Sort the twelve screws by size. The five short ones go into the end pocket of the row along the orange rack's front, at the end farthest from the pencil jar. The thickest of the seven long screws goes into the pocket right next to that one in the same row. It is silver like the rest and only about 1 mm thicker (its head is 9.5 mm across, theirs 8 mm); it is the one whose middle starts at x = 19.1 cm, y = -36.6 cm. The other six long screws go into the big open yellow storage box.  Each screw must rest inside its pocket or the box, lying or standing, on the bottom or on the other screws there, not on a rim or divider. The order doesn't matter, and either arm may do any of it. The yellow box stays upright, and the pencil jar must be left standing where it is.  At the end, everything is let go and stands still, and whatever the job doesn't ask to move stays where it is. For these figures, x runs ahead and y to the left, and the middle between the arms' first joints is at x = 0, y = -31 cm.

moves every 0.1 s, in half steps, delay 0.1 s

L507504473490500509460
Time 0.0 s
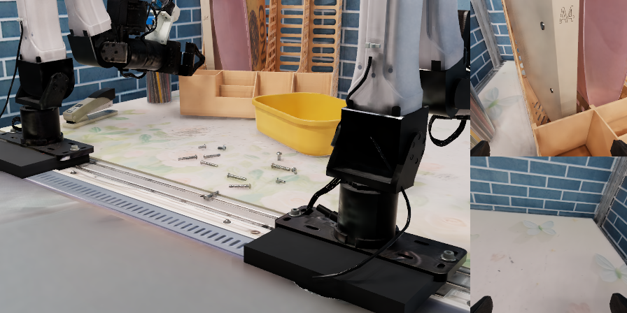C518 R601545464571519568571486431094 L472543567551516584585504447093

L515508446479502520460
L520512424472502528460
L512526421466498536468
L502550425459494544477
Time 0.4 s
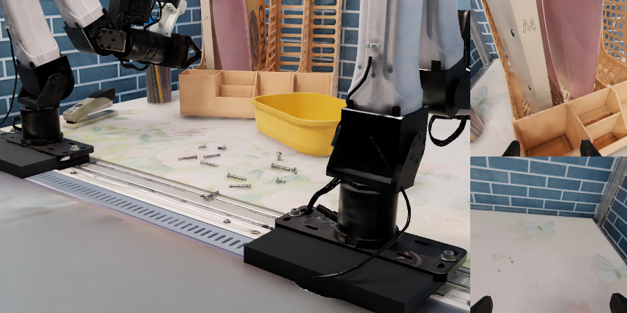C518 R601545464571519568571486431094 L477539558555522581582505443037

L494562424457494548492
L488558422457492548500
L486550421460494547500
L486540421461494545500
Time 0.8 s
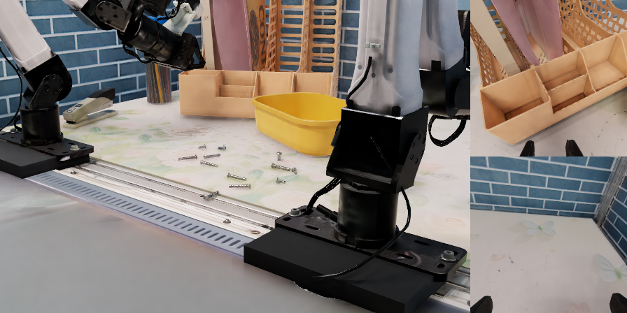C518 R601545464571519568571486431094 L481544545552546572578509438023

L482532420463494544500
L482530420463494544500
L483532418463496544500
L480530419464496542500
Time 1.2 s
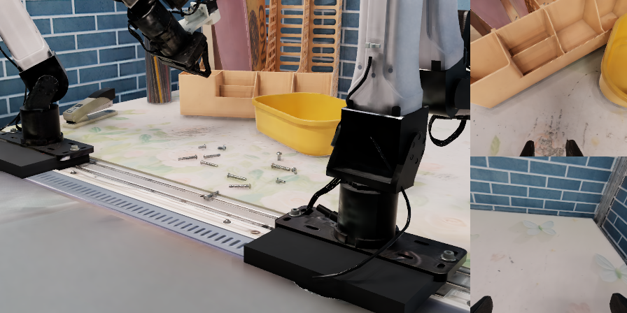C518 R601545464571519568571486431094 L484547531544567560574511433023

L481526417465498540500
L485524414463500539500
L488522411463502539500
L490522412461502538500
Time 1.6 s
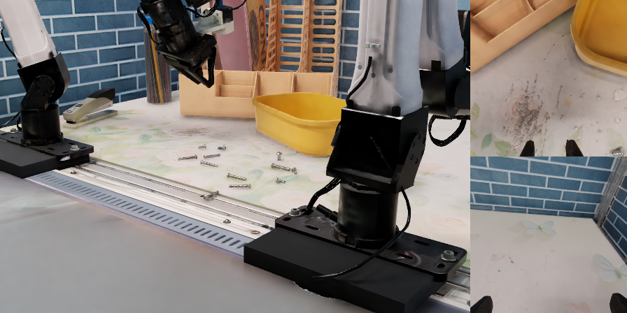C518 R601545464571519568571486431094 L486549518532582546570512430023

L489522409461504538500
L489522409460504536500
L489522408460506536500
L491524410461506534500
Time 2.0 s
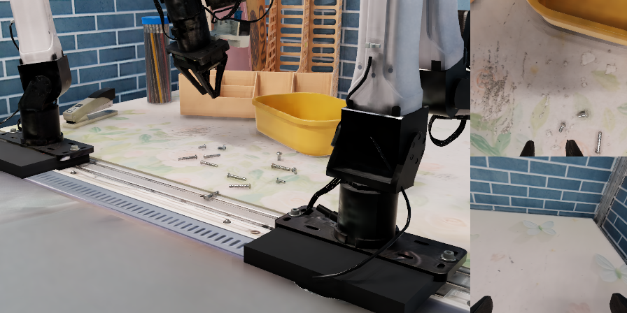C518 R601545464571519568571486431094 L489552505521593529565509425023

L489524418463506533500
L487518435470506527500
L485518447475504525500
L485516455479504522500
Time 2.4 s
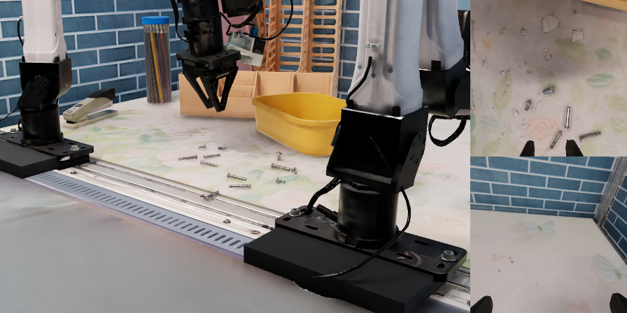C518 R601545464571519568571486431094 L491556494511599512561503421023

L487518463481504520500
L487516467484504517500
L486510471487504516500
L485504479490504513500
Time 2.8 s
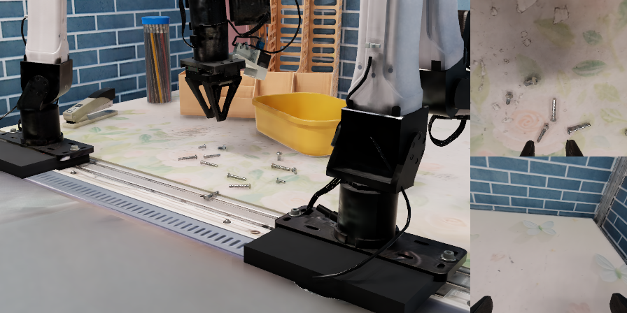C518 R601545464571519568571486431094 L491559489505600504560500420023

L486506486494502510500
L484510491496502509500
L485516494498502510500
L484520496498502510500
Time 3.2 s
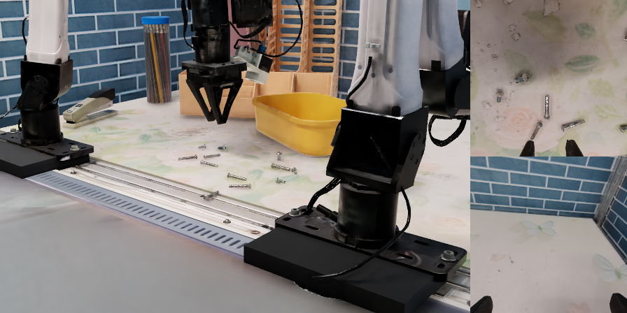C518 R601545464571519568571486431094 L492559488504600501559498420023

L483518495500502511500
L480514496500502511500
L477512497500502511500
L477510497500500511500
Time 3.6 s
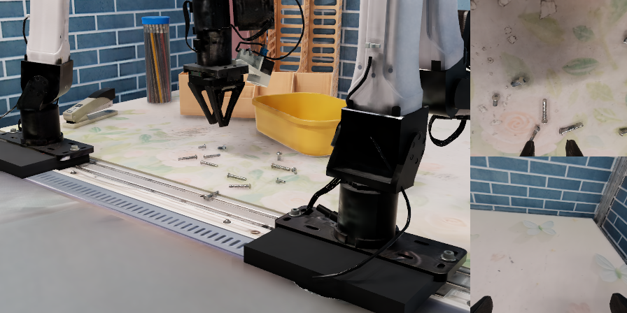C518 R601545464571519568571486431094 L492560488505600500559498420023

L477510497500500511500
L477510497500502511500
L477510497500502511500
L482508497501502509500
L487502499
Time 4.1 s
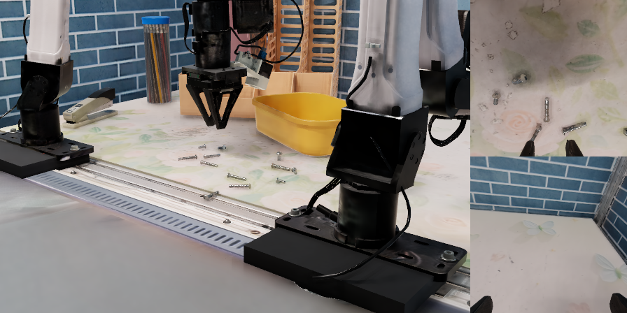C518 R601545464571519568571486431094 L491562487502600500559499419023

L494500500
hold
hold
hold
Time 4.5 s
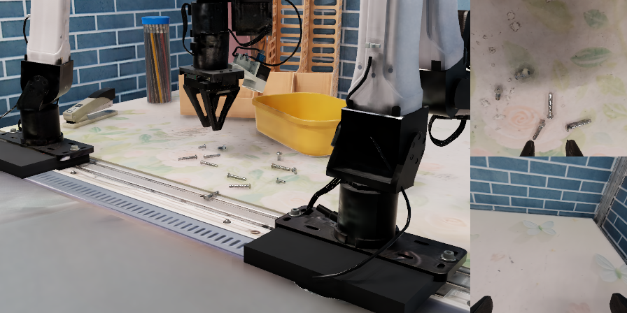C518 R601545464571519568571486431094 L489562487500600500559500419023

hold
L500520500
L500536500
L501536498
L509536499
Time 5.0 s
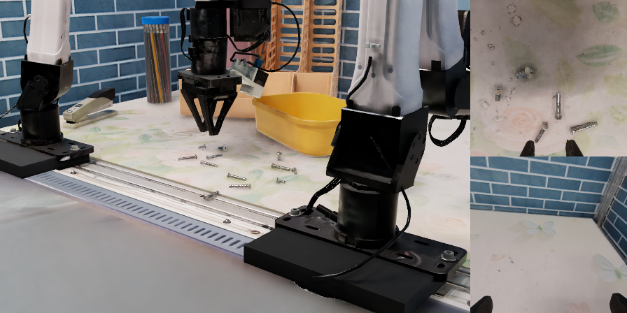C518 R601545464571519568571486431094 L488565487497600501559502419023

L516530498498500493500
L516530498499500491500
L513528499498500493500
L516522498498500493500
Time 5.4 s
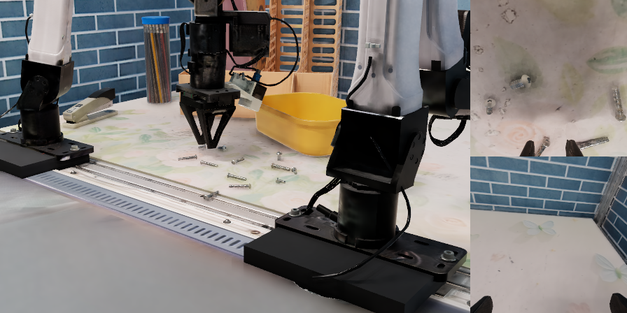C518 R601545464571519568571486431094 L487570487497600500559502419023

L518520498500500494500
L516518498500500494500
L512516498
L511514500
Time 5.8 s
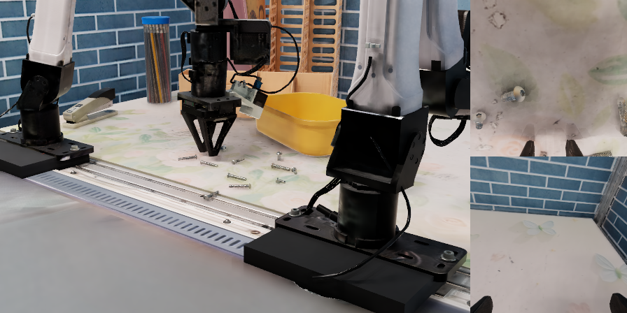C518 R601545464571519568571486431094 L488573487498600500559502419023

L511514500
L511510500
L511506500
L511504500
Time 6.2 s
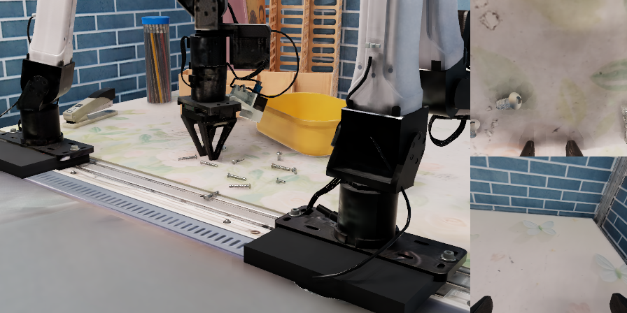C518 R601545464571519568571486431094 L488575487498600500559501419023

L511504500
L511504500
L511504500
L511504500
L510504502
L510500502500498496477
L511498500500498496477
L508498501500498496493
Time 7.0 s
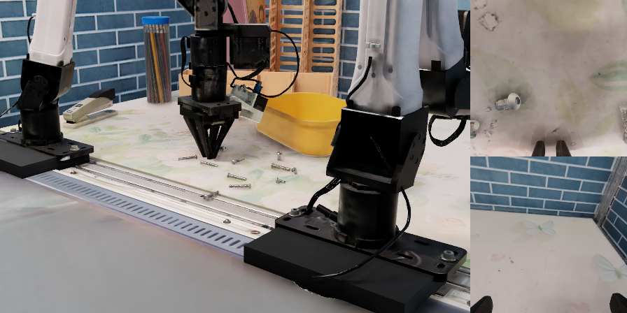C518 R601545464571519568571486431094 L488575487498600500559501419004

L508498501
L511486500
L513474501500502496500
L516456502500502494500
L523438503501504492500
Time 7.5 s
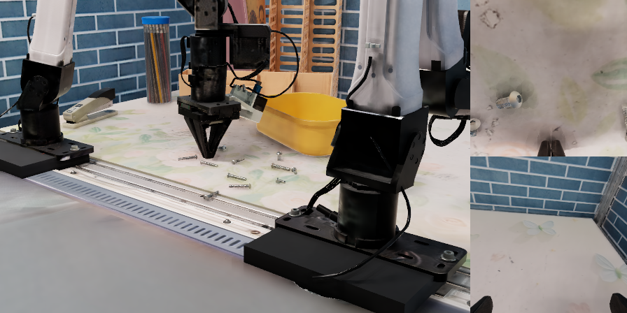C518 R601545464571519568571486431094 L488574487497600500558502419000

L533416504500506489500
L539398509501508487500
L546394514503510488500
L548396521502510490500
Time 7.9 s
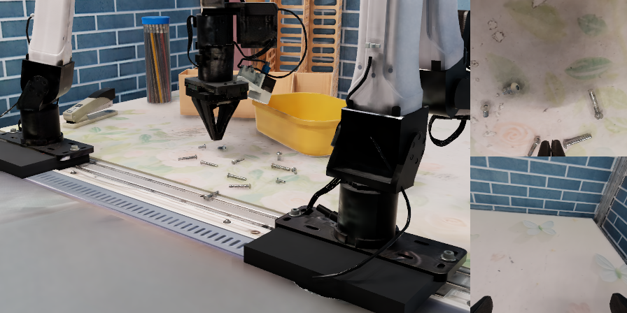C518 R601545464571519568571486431094 L492565487500600500556500417000

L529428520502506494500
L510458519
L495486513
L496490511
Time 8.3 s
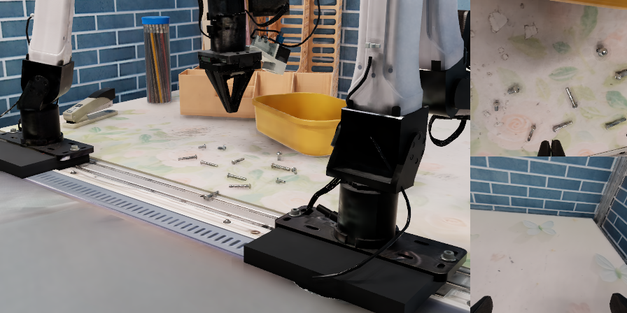C518 R601545464571519568571486431094 L497555488503600500553498415000

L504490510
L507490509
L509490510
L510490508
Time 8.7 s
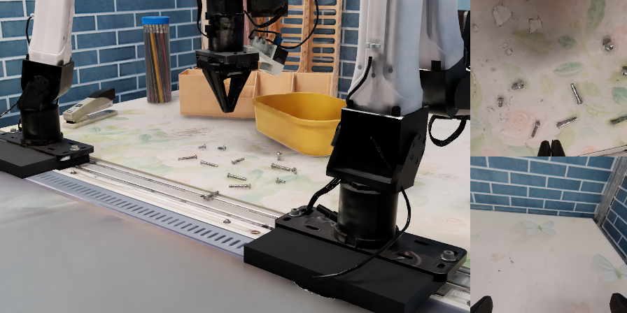C518 R601545464571519568571486431094 L496555488502600500553499415000

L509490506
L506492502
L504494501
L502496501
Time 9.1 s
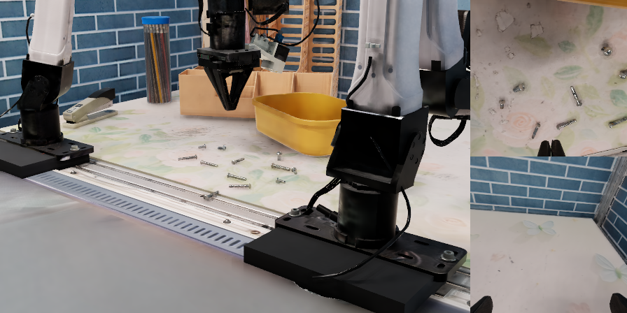C518 R601545464571519568571486431094 L497554489503600501553499415000

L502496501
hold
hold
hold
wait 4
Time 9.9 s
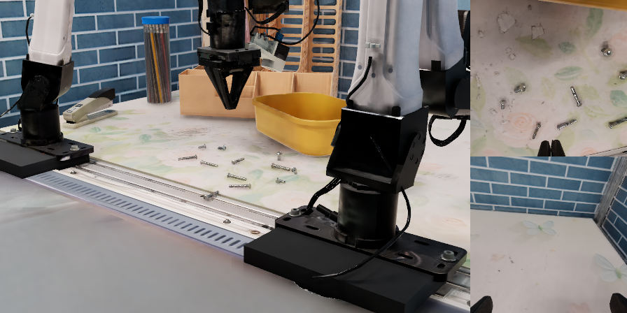C518 R601545464571519568571486431094 L497554489503600501553499415000

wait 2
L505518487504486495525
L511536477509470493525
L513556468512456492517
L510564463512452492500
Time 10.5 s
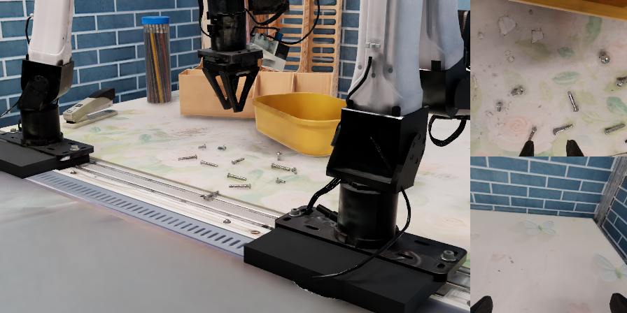C518 R601545464571519568571486431094 L499555488506600504558499419023

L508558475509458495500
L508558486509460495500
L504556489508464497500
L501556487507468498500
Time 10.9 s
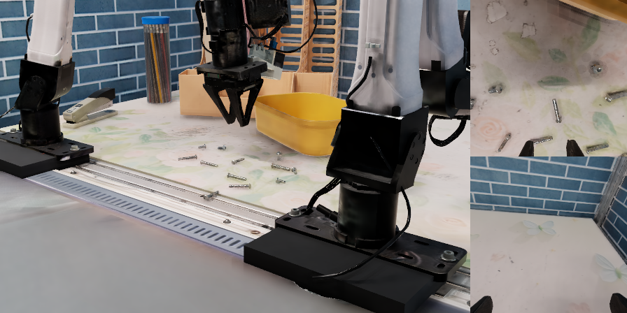C518 R601545464571519568571486431094 L501560483511599509572498430024

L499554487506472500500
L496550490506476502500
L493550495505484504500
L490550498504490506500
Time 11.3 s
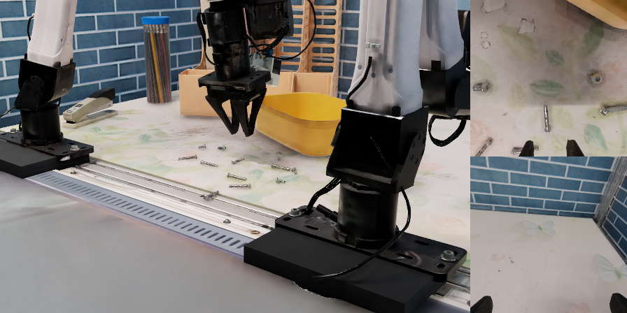C518 R601545464571519568571486431094 L502563481513598512579497439024

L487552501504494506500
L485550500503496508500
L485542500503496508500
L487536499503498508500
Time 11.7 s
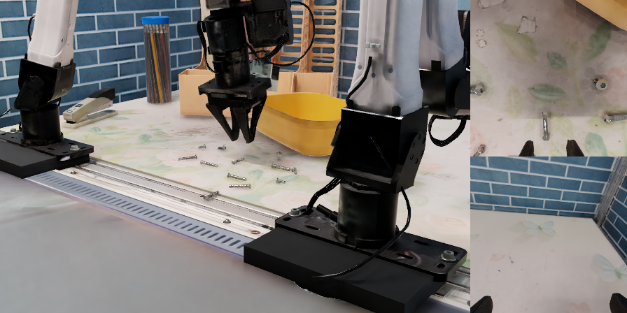C518 R601545464571519568571486431094 L502566481514598512581496442024

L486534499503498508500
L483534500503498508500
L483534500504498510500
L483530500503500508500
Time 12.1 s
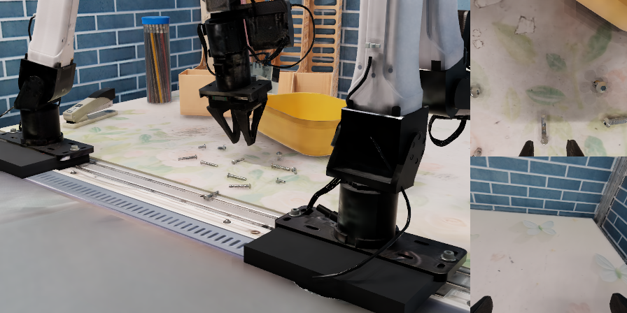C518 R601545464571519568571486431094 L502568481513598513582497442024

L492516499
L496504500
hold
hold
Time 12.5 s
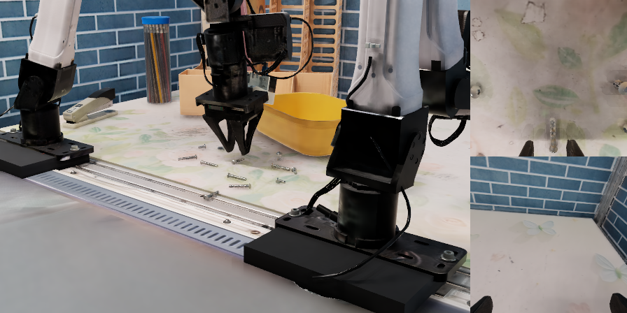C518 R601545464571519568571486431094 L500571481510598514582500442024

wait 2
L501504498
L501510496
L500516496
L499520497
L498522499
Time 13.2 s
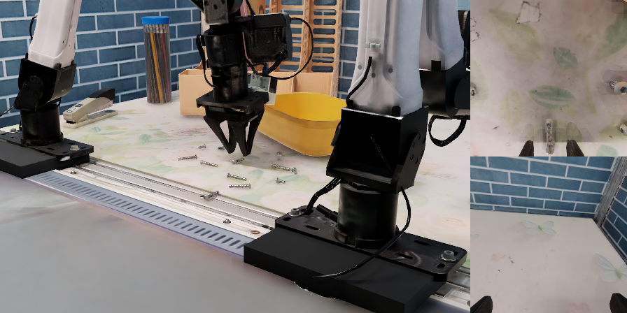C518 R601545464571519568571486431094 L501571481511598514581499442024

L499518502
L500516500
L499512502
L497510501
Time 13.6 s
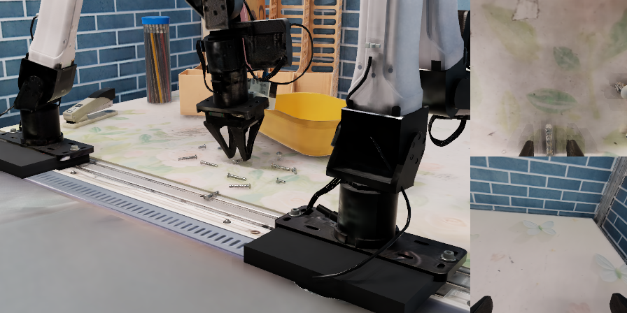C518 R601545464571519568571486431094 L501573480511598514581499442024

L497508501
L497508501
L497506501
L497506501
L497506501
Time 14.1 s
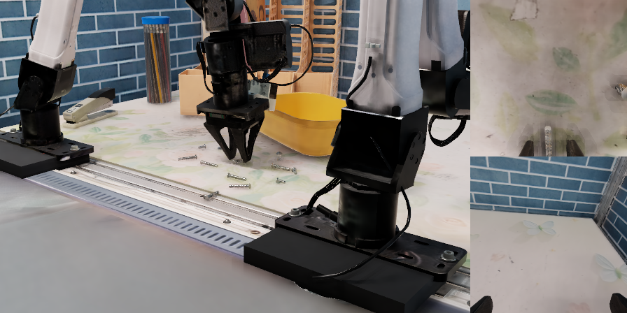C518 R601545464571519568571486431094 L501574480511598514581499442024

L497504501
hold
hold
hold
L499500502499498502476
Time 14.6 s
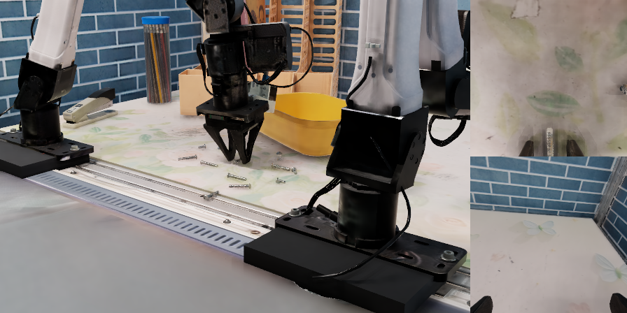C518 R601545464571519568571486431094 L501574480511598514581499442024

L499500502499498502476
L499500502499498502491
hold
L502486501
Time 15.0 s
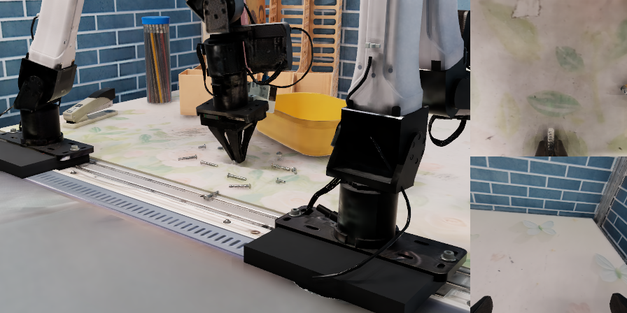C518 R601545464571519568571486431094 L501574480511598514582499442003

L504474501500502500500
L508458501
L514442501501504498497
L521418506499508497497
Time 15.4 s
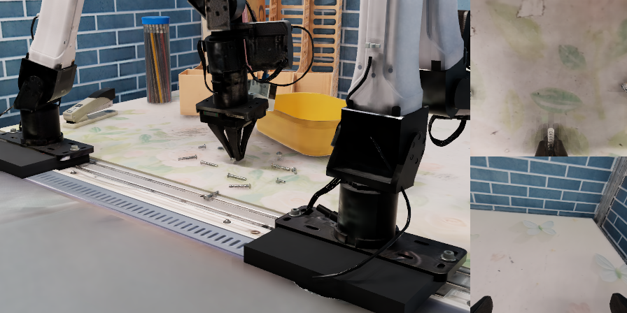C518 R601545464571519568571486431094 L500573481509599515582501442003

L527400513500510496497
L531392525500514496497
L532392532500514496497
L518420524501512498497
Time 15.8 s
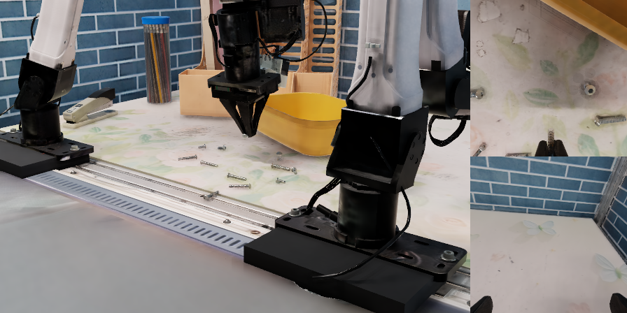C518 R601545464571519568571486431094 L506562482511598515580500440003

L503448514500510500497
L490472503499508502497
L491478501498506499497
L500476500499506497497
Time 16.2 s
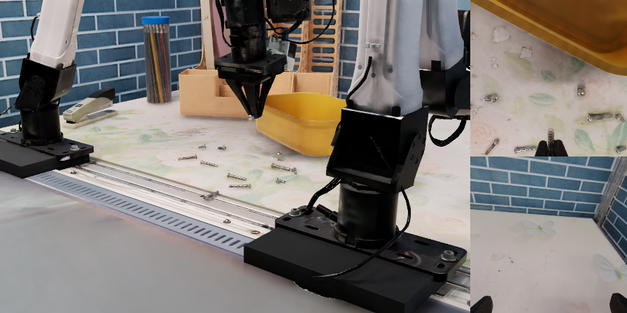C518 R601545464571519568571486431094 L508557485510598515578502438003

L503476499498504495497
L503476499498504495497
L505478498498502493497
L507484498498500495497
